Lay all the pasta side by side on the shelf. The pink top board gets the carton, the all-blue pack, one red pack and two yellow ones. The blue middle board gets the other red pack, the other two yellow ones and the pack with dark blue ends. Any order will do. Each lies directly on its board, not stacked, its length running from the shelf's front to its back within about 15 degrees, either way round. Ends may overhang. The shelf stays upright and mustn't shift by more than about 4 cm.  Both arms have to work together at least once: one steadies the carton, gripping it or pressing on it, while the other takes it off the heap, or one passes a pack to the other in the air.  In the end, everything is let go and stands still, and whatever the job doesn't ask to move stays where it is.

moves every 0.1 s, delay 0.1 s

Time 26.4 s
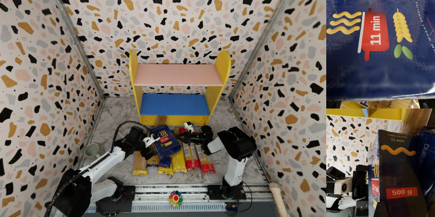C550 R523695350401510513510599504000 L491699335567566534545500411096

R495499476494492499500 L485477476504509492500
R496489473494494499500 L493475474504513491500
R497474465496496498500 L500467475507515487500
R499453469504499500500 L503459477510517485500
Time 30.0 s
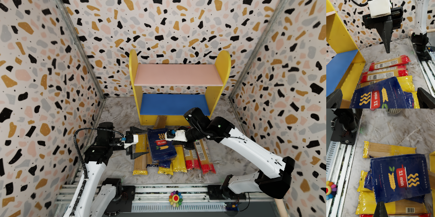C550 R519659320435576503488485598000 L489652320599510514510528405096

R509485519518501496500
R509487519515503498500
R507488518512505499500
R506488517510505500500
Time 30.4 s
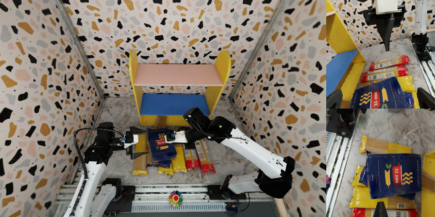C550 R520658321438578507483478596000 L489652320599510514510528405096

R506487517509505501500
R505486518509505501500
R504487515508505501500
R504491512506504501500
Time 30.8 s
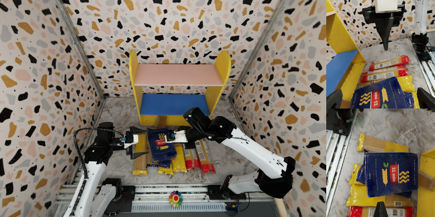C550 R520656323438577512484473595000 L489652320599510514510528405096

R503495508504503501500
R502496505502502501500
R500496501
R499496500
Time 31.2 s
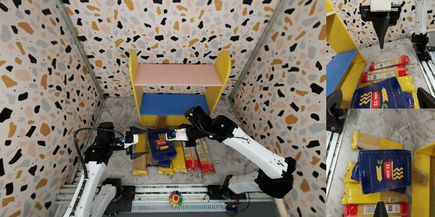C550 R521656325439578515487471595000 L489653320599510514510528405096

R499496500
R499497499
R499498499
hold
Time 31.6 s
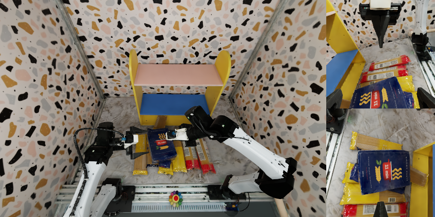C550 R521655325438577516487470594000 L489653320599510514510528405096

hold
hold
L499505501495498499500
L498509501490497497500
L497515502484495496500
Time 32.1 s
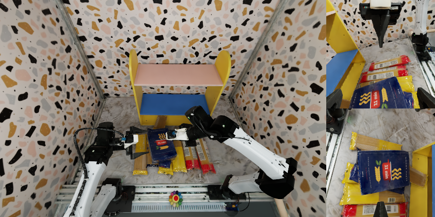C550 R521655325438577516487470594000 L489653320598510515512526404096

L496521502479494495500
L496523503476494494500
L496522503475494493500
L497521503474494493500
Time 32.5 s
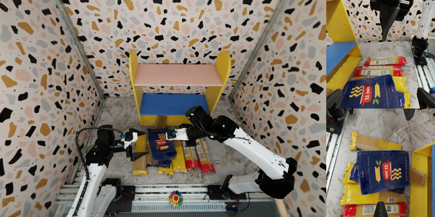C550 R521655325438577516487470594000 L487659320598509520519504402096

L497520502475494493500
L497518502475494493500
L497519502475493493500
L497519502474493493500
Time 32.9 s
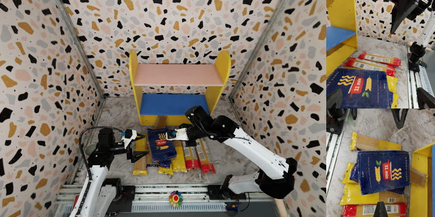C550 R521655325438577516487470594000 L486663321597508524525478406096

L496520502474493493500
L496520503474493493500
L496520503475493493500
L497520503475493494500
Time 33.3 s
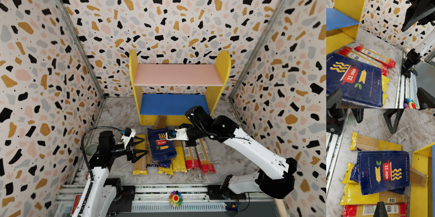C550 R521655325438577516487470594000 L486668321595508529529452417096

L496520503475493494500
L496520503475493494500
L496522503474492494500
L497523503474492494500
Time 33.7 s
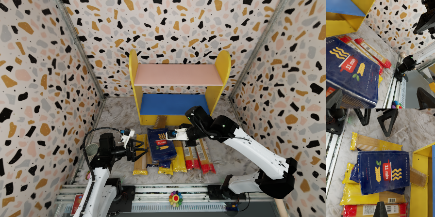C550 R521655325438577516487470594000 L485672322594510533531432434096

L496523503474492494500
L496523504474492494500
L496523504474492494500
L496524503474493493500
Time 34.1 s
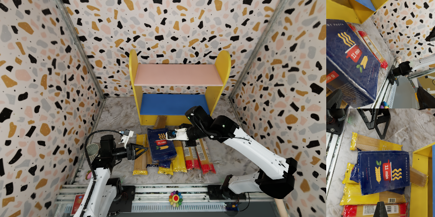C550 R521655325438577516487470595000 L484676323592514537530415456096

L496525503475493493500
L496525503475493494500
L496523502476493494500
L497517501483495496500
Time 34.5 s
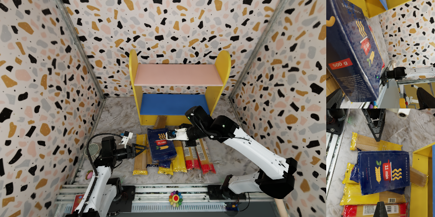C550 R521655325438577516487470595000 L483682324590518539527405482096

L498517500485495496500
L498516500486496497500
L498517500486496497500
L498516500488496497500
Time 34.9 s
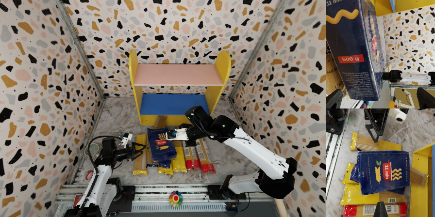C550 R521655325438577516487470595000 L482685325589521540524403497096

L499515499488496497500
L499515498489497497500
L498514499489497497500
L499512499492498498500
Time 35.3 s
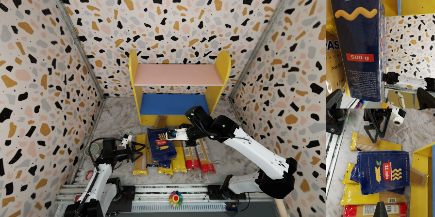C550 R521655325438577516487470595000 L481687326588523541521403508096

L500509497496499499500
L500507497
L500507497
L501507497
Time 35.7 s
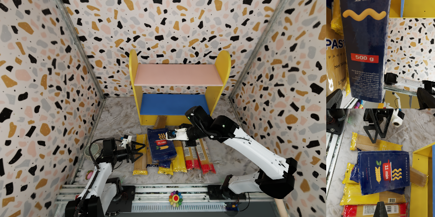C550 R521655325438577516487470595000 L481688327588523541521403511096

L501507496
L501505497
L501503498
L500501500
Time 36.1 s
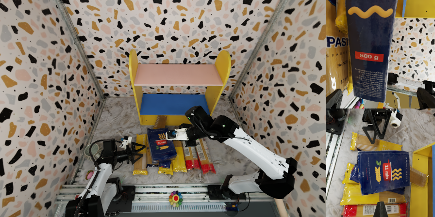C550 R521655325438577516487470595000 L481689326588524541520403512096

hold
hold
hold
R501501500498503504540 L508506502501501499500
R501501501495506508540 L516512505501502499500
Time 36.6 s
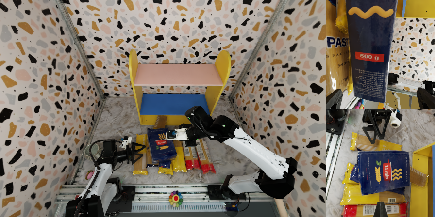C550 R521655325438576516488470595015 L481690326588523541520403512096

R503502501492511513540 L522516509502502498500
R503499501491514517540 L523513515504501498500
R501495500490516520540 L521504520506499498500
R499492501490516522528 L519495522509497499500
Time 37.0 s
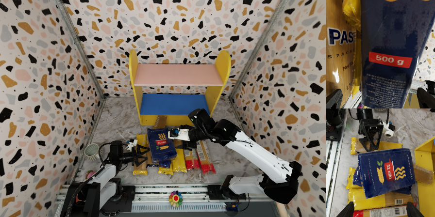C550 R523658325432571517503479598082 L489699325591524534519403518096

R497492503489517522513 L519492522510496499500
R497492504489517523505 L519496519507496500500
R497492504489517523500 L519496518506496499500
R498491505490517523500 L519498517504495500500
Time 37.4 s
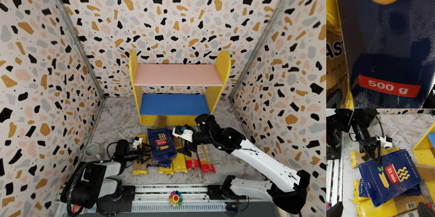C550 R523660324423560522522494597094 L496699329591522534519402511096

R497489505490517523500 L519500517502495500500
R498488506490518523500 L519502517501495500500
R498488507490518523500 L512503515500495501500
R499488508490519523500 L505504512500495501500
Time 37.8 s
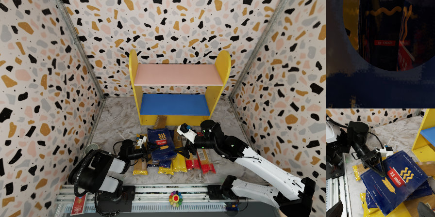C550 R522660324417549528538512592094 L502698331592519535517402508095

R499488509491520523500 L500503509500495499460
R499488508491520523500 L500501508501496496460
R501487509491520524500 L500495506503497493460
R502486510492521524500 L500494504503497492460
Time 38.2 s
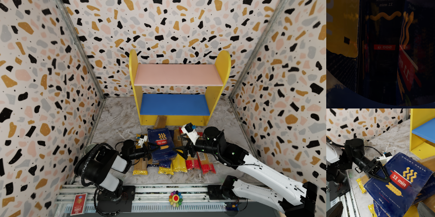C550 R522661324415538537549531581094 L502699332592516537515401507068

R503486510492522524500 L499494504501497494460
R503486510492522524500 L499494503500497495460
R504485511491522524500 L499494504500498497460
R506485512491523524500 L500495503500498497460
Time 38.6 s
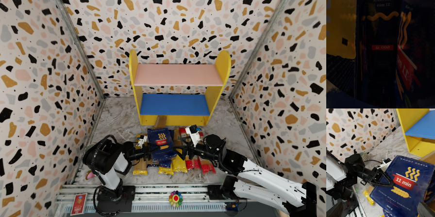C550 R521661323417528547555549568094 L502699332592513538511401506066

R507485512491523524500 L500495503
R508486512491523525500 L500495503
R509487512491524525500 L500495503
R510487512491524525500 L500496503
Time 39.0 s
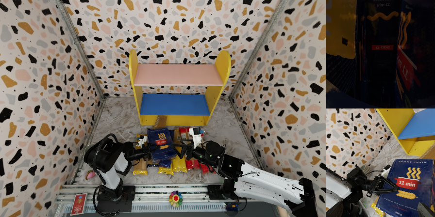C550 R520661324422521559556566551094 L502698333592512538509401508066

R511487512491524525500 L501486504
R513489513491524524500 L502476506502498498490
R513492512490524523500 L505465514503495495490
R513493511490523522500 L509456523506493491490
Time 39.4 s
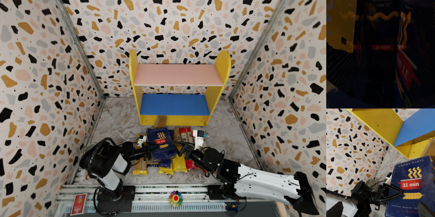C550 R520659326430514570549581533094 L501696334590513542508401514066

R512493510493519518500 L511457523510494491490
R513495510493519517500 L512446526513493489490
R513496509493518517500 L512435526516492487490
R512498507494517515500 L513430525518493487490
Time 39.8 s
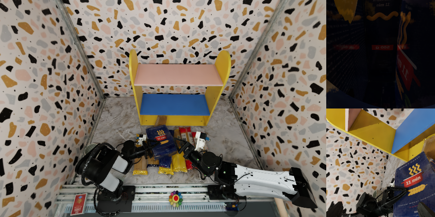C550 R521658327439511579540590518094 L503692339587512548502402522066

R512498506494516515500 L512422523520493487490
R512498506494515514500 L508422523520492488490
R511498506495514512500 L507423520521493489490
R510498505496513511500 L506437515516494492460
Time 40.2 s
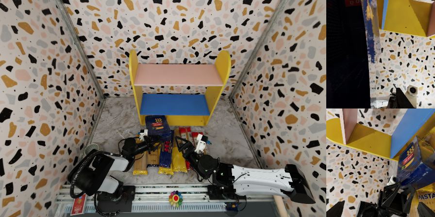C550 R522659328447510584531595508094 L506673344584495553489401508026

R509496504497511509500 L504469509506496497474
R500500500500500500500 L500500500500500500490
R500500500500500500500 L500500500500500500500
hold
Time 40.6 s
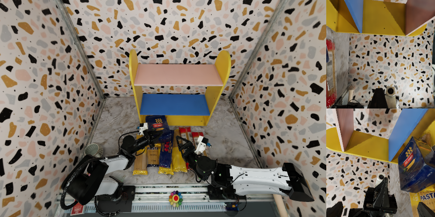C550 R522659328449511585527596504094 L507667345583489555484401504000

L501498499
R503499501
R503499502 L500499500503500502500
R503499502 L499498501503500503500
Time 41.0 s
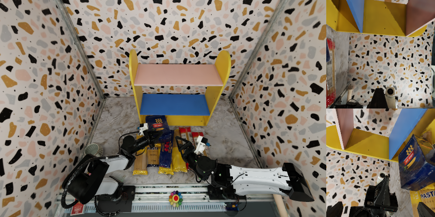C550 R522660328449511585527596504094 L507667345583489555484401505000

R503499502 L497498504504499505500
R502499501 L495498507505498507500
R502499501 L492496511505497509500
L490495514506497511500
L489492515506497513500
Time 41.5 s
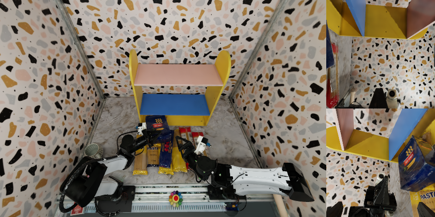C550 R522659328450511586528596504094 L504666348581492558488401502000

L487493514506497514500
L485495512505497516500
L482496510505498517500
L479496507504498518500
